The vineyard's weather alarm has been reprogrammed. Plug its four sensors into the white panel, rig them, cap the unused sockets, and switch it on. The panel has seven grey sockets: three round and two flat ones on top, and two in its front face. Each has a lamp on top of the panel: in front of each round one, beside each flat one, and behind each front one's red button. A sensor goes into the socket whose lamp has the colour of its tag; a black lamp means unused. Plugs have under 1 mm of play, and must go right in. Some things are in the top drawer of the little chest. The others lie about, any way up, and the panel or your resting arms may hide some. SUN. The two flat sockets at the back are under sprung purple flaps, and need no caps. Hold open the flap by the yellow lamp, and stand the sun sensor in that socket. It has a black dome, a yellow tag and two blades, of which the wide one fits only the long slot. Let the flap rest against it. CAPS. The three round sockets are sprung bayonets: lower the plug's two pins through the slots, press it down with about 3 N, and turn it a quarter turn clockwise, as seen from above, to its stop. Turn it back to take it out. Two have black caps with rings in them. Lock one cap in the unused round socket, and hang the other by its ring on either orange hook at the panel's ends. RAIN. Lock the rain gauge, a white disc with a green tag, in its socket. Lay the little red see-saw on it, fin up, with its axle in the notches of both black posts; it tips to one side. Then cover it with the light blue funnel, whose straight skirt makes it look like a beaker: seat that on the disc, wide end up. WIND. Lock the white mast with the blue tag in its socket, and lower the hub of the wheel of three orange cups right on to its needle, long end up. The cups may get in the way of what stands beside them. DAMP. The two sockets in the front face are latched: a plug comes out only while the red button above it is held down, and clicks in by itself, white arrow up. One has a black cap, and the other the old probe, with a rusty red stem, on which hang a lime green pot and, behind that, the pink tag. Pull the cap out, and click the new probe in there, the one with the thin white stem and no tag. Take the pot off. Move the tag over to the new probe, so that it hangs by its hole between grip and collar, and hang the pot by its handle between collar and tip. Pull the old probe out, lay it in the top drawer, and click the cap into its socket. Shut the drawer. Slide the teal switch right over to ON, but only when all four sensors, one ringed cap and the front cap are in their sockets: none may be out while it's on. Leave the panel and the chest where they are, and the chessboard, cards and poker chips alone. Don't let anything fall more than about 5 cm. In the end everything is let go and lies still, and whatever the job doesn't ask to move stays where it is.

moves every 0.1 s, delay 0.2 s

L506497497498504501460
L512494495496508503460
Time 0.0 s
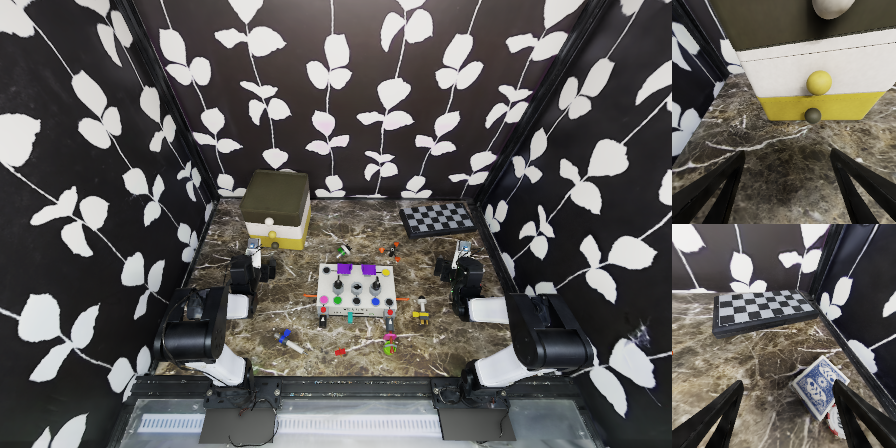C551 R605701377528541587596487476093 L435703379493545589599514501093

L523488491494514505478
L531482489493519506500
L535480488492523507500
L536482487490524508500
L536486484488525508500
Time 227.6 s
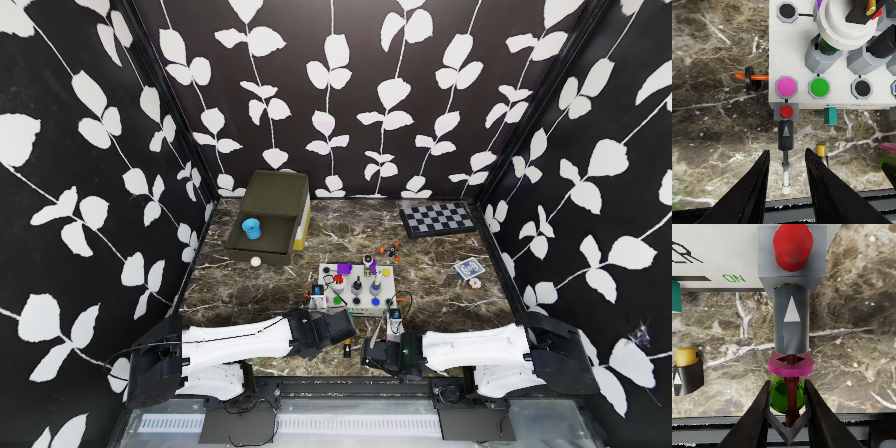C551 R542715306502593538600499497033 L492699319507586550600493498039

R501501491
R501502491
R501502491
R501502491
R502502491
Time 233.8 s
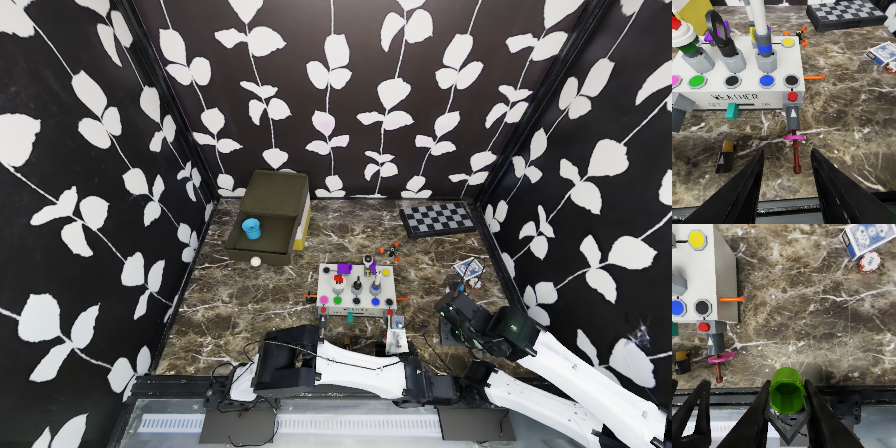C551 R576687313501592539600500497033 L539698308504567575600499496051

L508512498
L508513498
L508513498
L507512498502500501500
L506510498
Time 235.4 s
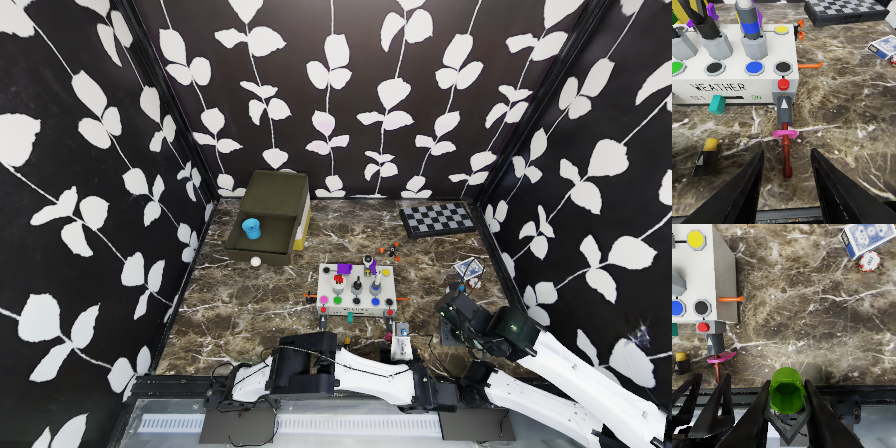C551 R576687313501592539600500496033 L543704308503564577600499497051

hold
hold
hold
hold
L502506508502499499500
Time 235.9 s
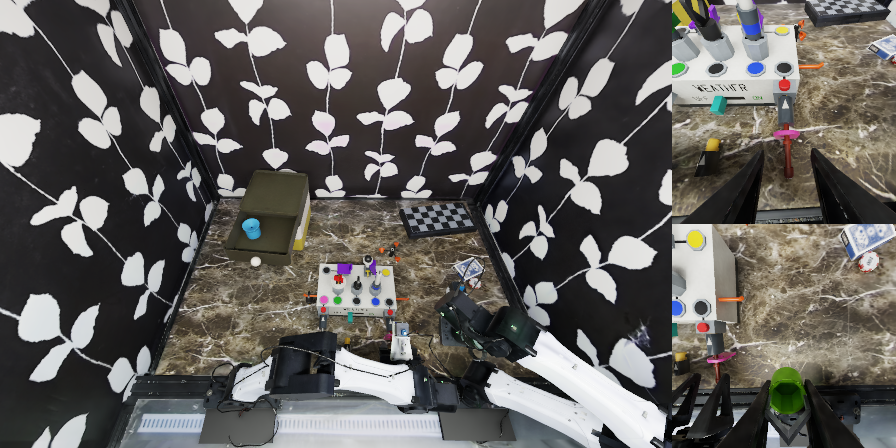C551 R576687313501592539600500496033 L542704308503564577600499497051

L504511516504498498500
L504511516503498498500
L502515518503498500500
L499515518503498501500
L499516517503498502500
L496516515502499503500
L495513513
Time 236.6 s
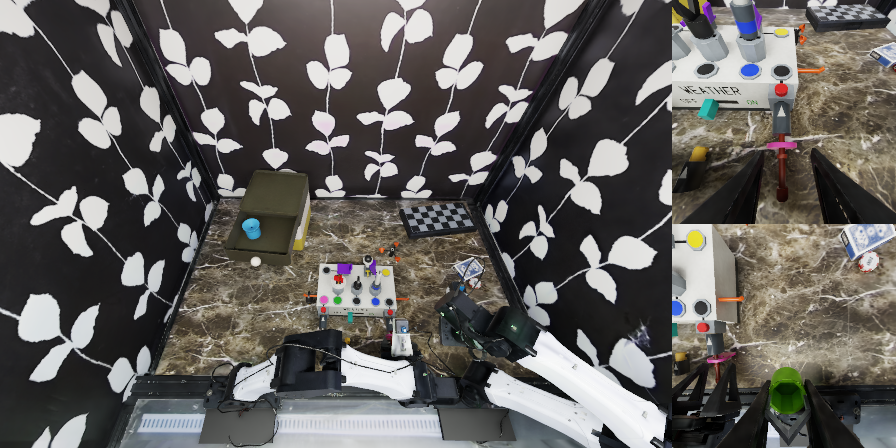C551 R576687313501592539600500496033 L544707312502561579600497499051

L495509510
L497506508
L499504506
L498503505
L497503505
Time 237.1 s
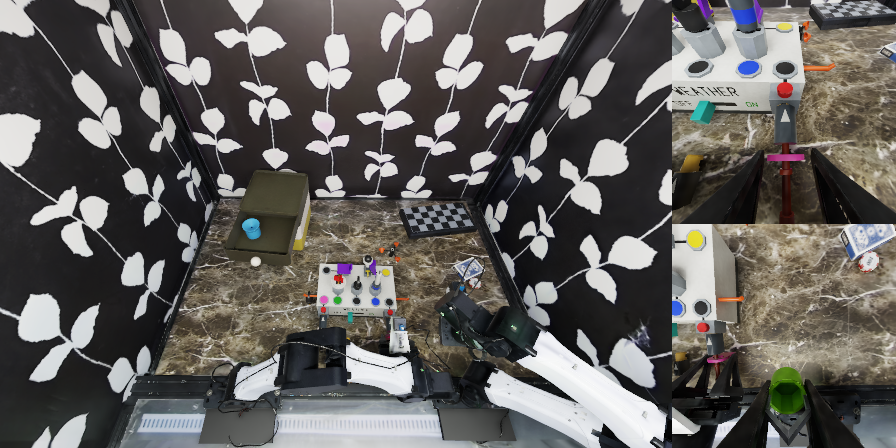C551 R576687313501592539600500496033 L543710315501560580600499500051

L497503505
L497503504
L499501503500499501472
L500500501500500500472
L500500500500500500485
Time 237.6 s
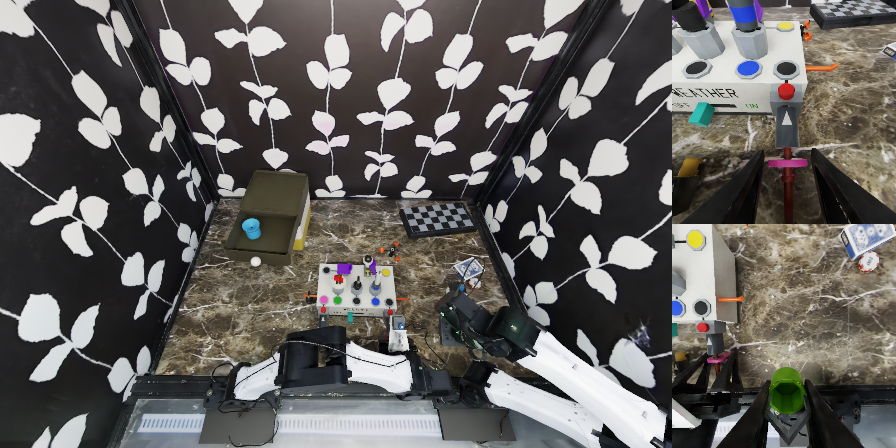C551 R576687313501592539600500496033 L543711316500560580600500500045

L500500500500500500491
L500500500500500500491
L500500500500500500491
L500497500
L499495501
L500494499
L500494498
L500494496
L501494494
L502494494
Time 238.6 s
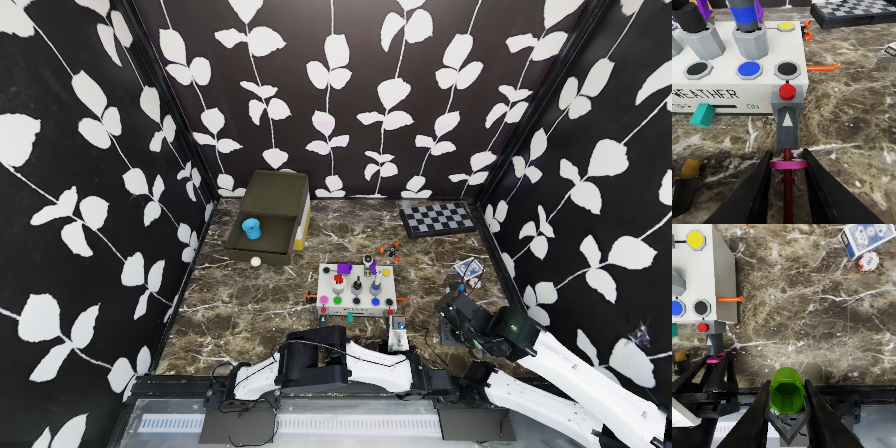C551 R576687313501592539600500496033 L542711316500560580600501500033

L503494496
L503494496
L503495496
L503495496
L503495496
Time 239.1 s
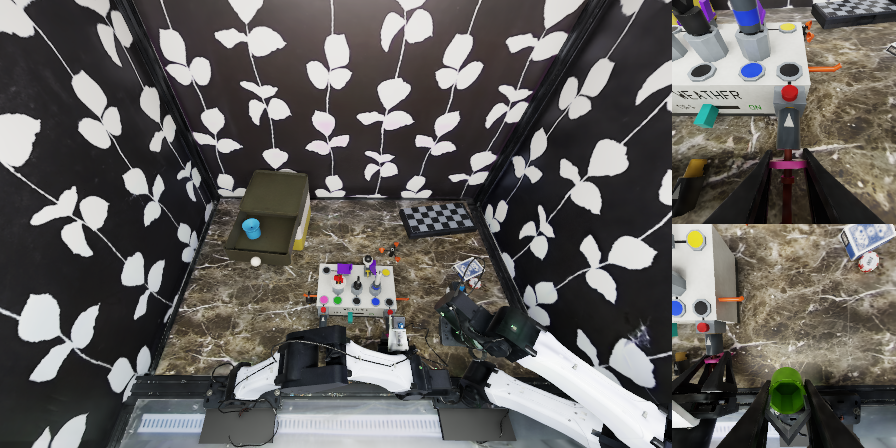C551 R576687313501592539600500496033 L542711316499560580600502500033

L503496496
L502497497
L501498499
hold
hold
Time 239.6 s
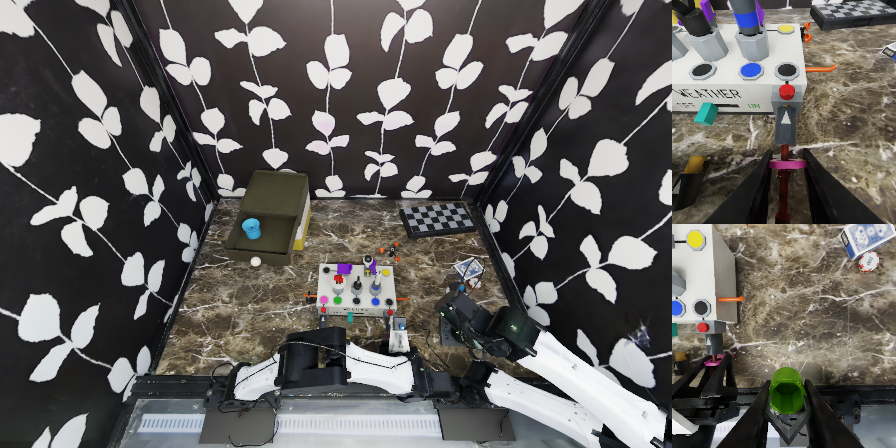C551 R576687313501592539600500496033 L542710315499560580600500500033

hold
L499498503
L498498506
L497498507
L498498502
L498498499
L497498498
L497498499
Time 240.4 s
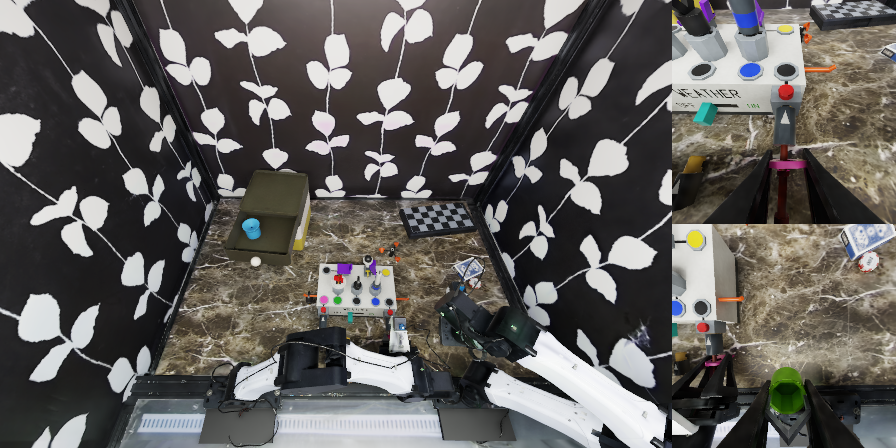C551 R576687313501592539600500496033 L542710315500560580600500500033

L497498500
L497498500
L497498500
L497498500
L497498500
L498498500
L499497500
L500496500
L500497500
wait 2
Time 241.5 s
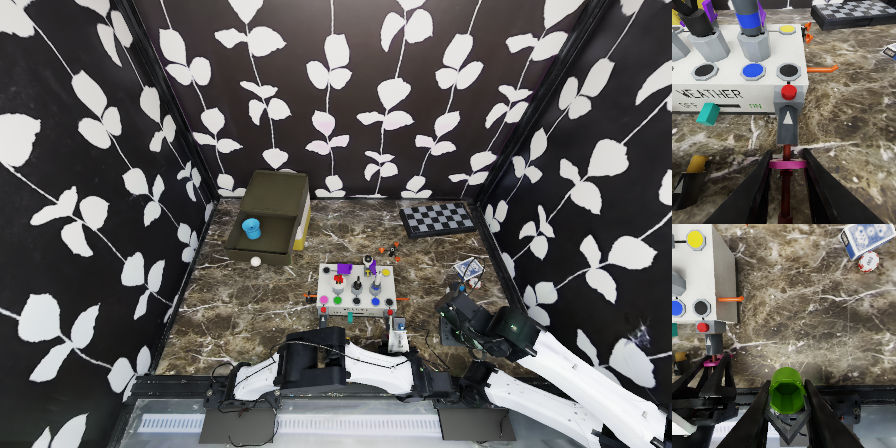C551 R576687313501592539600500496033 L542710315499560580600500500033

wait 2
L499501498
L499502496
L499502493
L499502491
L499502490
L499502491
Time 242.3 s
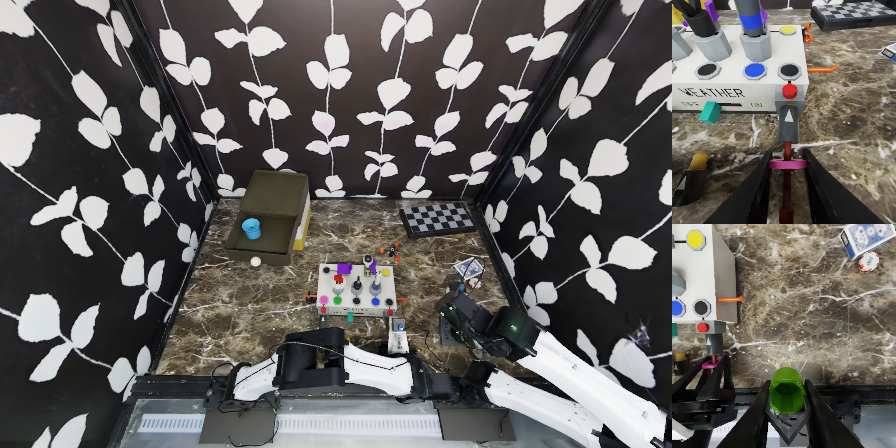C551 R576687313501592539600500496033 L542709314500560580600500500033

L499502493
L500503493
L500503492
L501503493
L502503492
